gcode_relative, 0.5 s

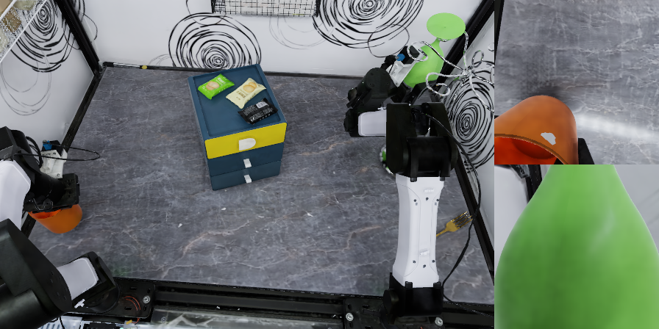R 561 -404 200, 44 -88 14, -89 -46 -8, 81. L 189 421 97, 27 7 -96, 27 -96 1, 8. Camera -117 -7 763, 54 4 -84, 7 -100 0

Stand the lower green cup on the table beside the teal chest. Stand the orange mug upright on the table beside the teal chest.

T1 G91 G1 X7.7 Y-9.6 Z0.8 A0.3 B-1.5 C0.1 S70.3
T2 G91 G1 X50.8 Y-40.7 Z2.4 A0.3 B-1.5 C-0.6 S2.2
